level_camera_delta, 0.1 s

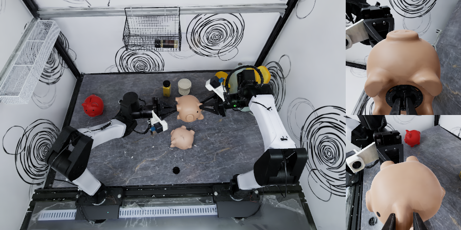R 119 622 412, -90 43 12, 24 23 94, 22. L 3 660 419, 99 1 12, 2 96 -26, 9. Camera 915, 0 86 51, 100 0 0

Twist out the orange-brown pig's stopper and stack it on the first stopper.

R500500500500500500478 L502500500500500500499
